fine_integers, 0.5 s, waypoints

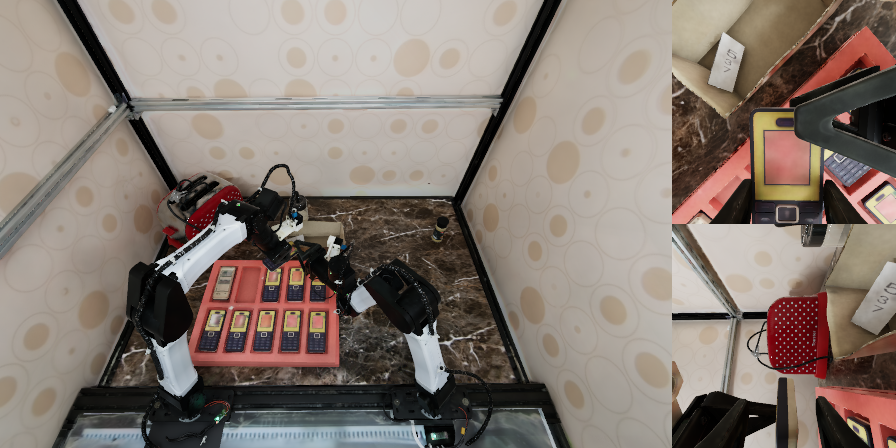R 396 49 140, 71 71 0, 0 0 -100, 51. L 369 101 155, 21 -21 -95, -71 -70 0, 49. Camera -129 -55 885, 64 -1 -77, -1 -100 0
39633,4874,14026,-14790,6172,-6114,5073,36948,10065,15508,27642,-11560,4253,4861

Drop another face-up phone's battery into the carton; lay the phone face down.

39389,5151,13780,-14622,6482,-5786,2827,36948,10065,15509,27642,-11560,4254,3738
